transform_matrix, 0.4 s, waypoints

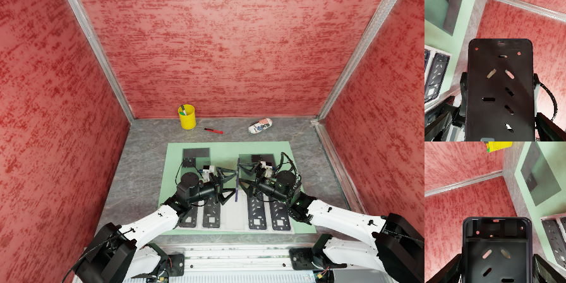R 273 -25 205, 59 79 -17, -29 1 -96, 74. L 235 4 210, 31 -94 -13, 30 -3 95, 94. Camera -86 87 883, 61 -1 -79, -4 -100 -2
right matrix: 0.751 -0.291 0.593 0.273 -0.618 0.007 0.786 -0.025 -0.233 -0.957 -0.174 0.205; gripper: 0.074
left matrix: 0.900 0.304 0.313 0.235 0.337 -0.028 -0.941 0.004 -0.277 0.952 -0.128 0.210; gripper: 0.094

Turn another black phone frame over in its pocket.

right gripper: 0.067
left matrix: 0.901 0.296 0.317 0.237 0.337 -0.018 -0.941 0.002 -0.273 0.955 -0.116 0.216
